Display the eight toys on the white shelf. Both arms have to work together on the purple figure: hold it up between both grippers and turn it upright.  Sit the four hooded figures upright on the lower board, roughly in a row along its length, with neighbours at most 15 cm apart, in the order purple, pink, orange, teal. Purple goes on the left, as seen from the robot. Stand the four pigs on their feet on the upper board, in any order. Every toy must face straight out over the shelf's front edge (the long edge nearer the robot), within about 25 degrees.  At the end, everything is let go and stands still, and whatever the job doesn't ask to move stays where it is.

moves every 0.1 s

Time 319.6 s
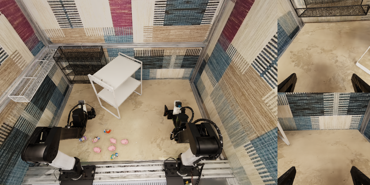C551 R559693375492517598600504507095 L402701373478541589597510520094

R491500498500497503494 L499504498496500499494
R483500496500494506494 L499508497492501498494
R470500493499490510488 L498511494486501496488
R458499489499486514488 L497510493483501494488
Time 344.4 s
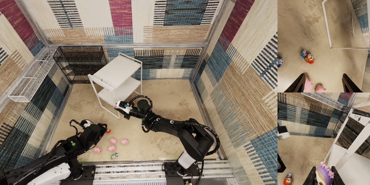C551 R467662354407510534530469590027 L444695331515569571560436549062

R520530493496483492500 L482514489496489527500
R518532495495481492500 L481513489497490527500
R513531502495480493500 L479513490499491527500
R507530509495480494500 L478513490500492527500
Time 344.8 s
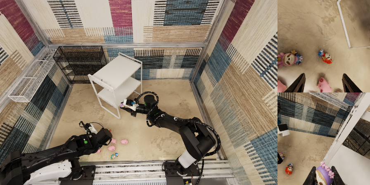C551 R473664358403512523518467593027 L442703326493576565572459556062

R500529517494479496500 L478511491501493526500
R498531518494480497500 L479509492501494526500
R498530508493484497500 L483501496503495519500
R502528502492484498500 L483500496504496518500
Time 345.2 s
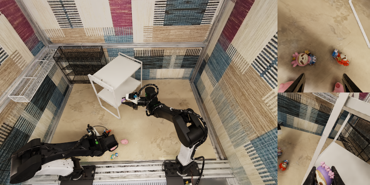C551 R474666366401511511506465594027 L439709323475575561577477559062

R504525500491484499500 L482500496504497519500
R503525500492487499500 L484499497503497517500
R501527501491489498500 L483499497503498517500
R499527499491491498500 L484496498504498516500
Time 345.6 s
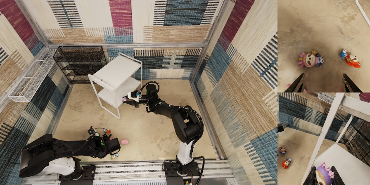C551 R475666368400509502499466594027 L437712321466573560578486561062

R496524501491491498500 L485497497503499517500
R497524500491493498500 L486495499503500515500
R496524501491494498500 L486493499503500514500
R495525501490495497500 L486492499504501514500
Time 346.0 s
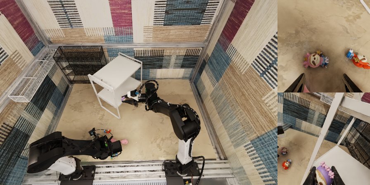C551 R473665369400507496494466594027 L435715319459569559579494561062

R493525503491495497500 L486494498503501516500
R493524503491495497500 L485494498503501516500
R494525501490496497500 L486492500503501514500
R497527499490496496500 L488489501503501511500
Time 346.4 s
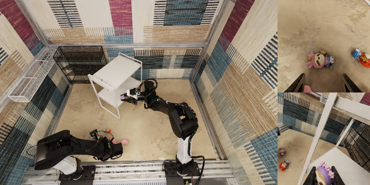C551 R472665371400506495493465593027 L433717318454567559579500562062

R498528498490497496500 L490488502503501510500
R499527498490497496500 L491488502503502509500
R499528498490497496500 L491488502503502509500
R499528498490497496500 L490489502503502509500
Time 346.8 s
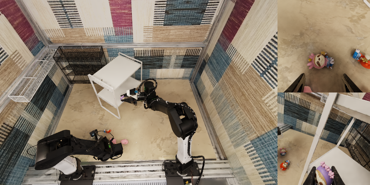C551 R472666371400507493492467594027 L433716319453565560579501561063

R499525498491498496500 L491490501502501508500
R500516497493499497500 L493493501501501507500
R501507498496499499500 L495495500500501505500
R501503498 L496498499500500503500
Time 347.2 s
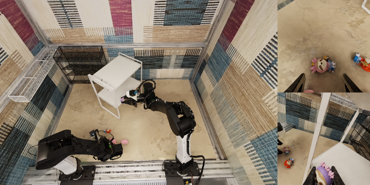C551 R471671371401509492490473596027 L431714319450561561579505561063

R501503498 L498499499
R500503499
R500503499
R500503499
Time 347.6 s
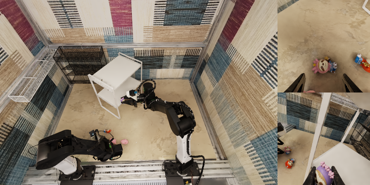C551 R471671371401509491489474596027 L431713319449560561579505561063

R500503500
R501503500
hold
hold
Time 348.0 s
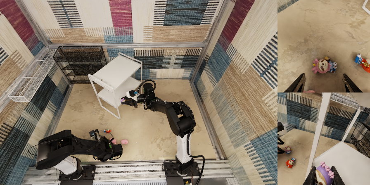C551 R472672370401509491489475596027 L431713319449560561579505561063

R499498500
R499498500
hold
hold
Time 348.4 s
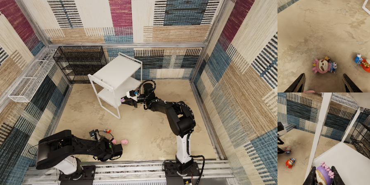C551 R472672371401509491489474596027 L431713319449560561579505561063

hold
hold
R495498502 L497507504499500498500
R489496503 L493512509499500497500
R484496504 L489516513499500497500
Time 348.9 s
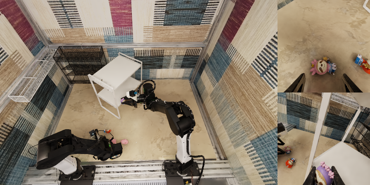C551 R471672371401509491489474596027 L430715320449562560578504562063

R481494505 L488515514
R483493505 L494511512501503497500
R485493506 L498507511502504498500
R486494507 L499504509502504498500
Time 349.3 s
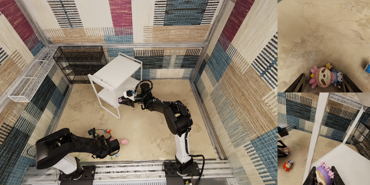C551 R467672371401509490488474596027 L427719323450564559578504562063

R486495507 L498502509502502499500
R488495506 L498501507
R488495505 L498499505
R488495505 L498499504
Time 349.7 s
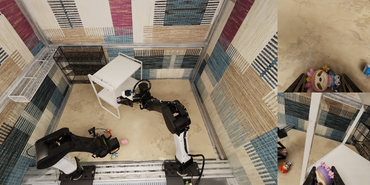C551 R464673372401509490488474596027 L427720324451564559579503561063

R487495505 L497499503
R488495505 L496499502
R491495504 L496499502502501501494
R494494504 L497498502502501501494
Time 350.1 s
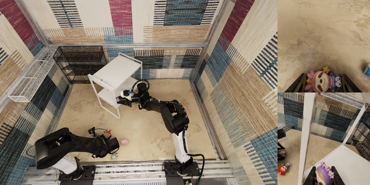C551 R462674373401509490488474596027 L427720324451563560579503561060

R495493503 L499498502502501500488
R495493503 L500498502501500500488
R495493503 L500499501501500500488
R496494502 L499500500500500500488
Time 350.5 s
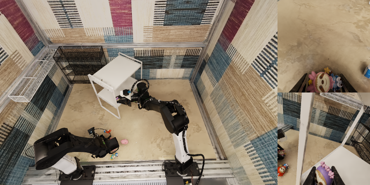C551 R461672373401508491489473596027 L426720325452563561579502561052

R497497501 L500500500500500500494
L500500499500500500494
L500500499500500500494
L500500499500500500504
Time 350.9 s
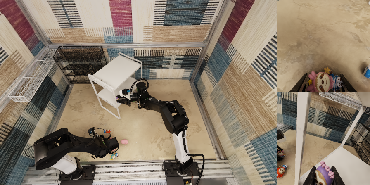C551 R461672373401509492489474596027 L426720325452563561580502561051

hold
hold
R500503500
R500506500
R500506500
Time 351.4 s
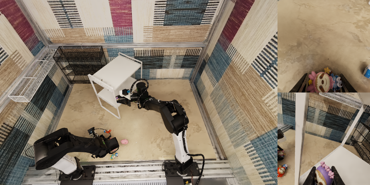C551 R461673373401509491489474596027 L426720325452563561580502561051

R500506500
R501506499
R501505499
R501506499
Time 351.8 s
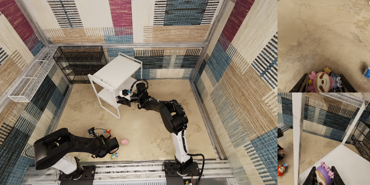C551 R461674374401509491489475596027 L426720325452563561579502561051

R501506499
R501506499
R501505498
R502503498
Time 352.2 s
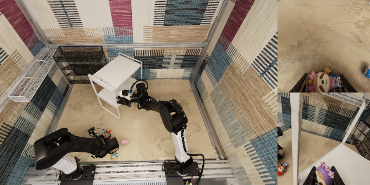C551 R461675374401509491489475596027 L426720325451563561579502561052

R502503498
R502503498
R502503498501499501514
R502504498500499501507
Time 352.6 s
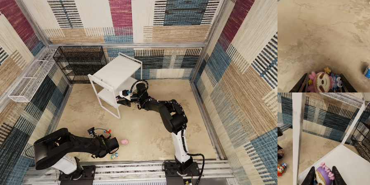C551 R461675374401509492490473596034 L426720325451563561579502561052

R502504498
R502504498
R501503498
hold
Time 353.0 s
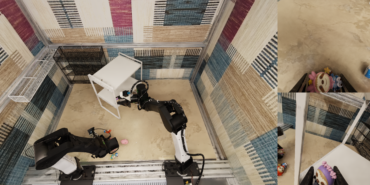C551 R461676373401508491489474596034 L426720325451563561579502561052

hold
R501499500
R501498500
R501498501500500499506
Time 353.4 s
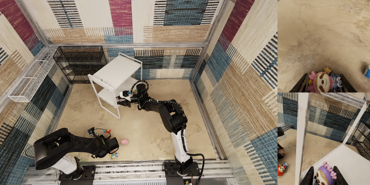C551 R461676373401508490489474596035 L426720325451563561579502561052

R500498501500500499506
hold
hold
R501498501
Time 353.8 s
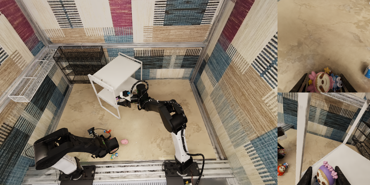C551 R461676373401509490488475596039 L426720325451563561579502561052

R500497501
R500496501
R500495501
R500494501
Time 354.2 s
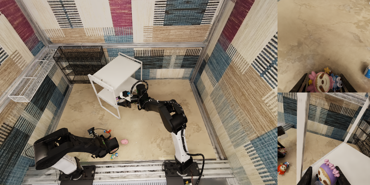C551 R461677373401510490488476596039 L426720325451563561579502561052

R499493501
R499493501
R500494501
R500496500
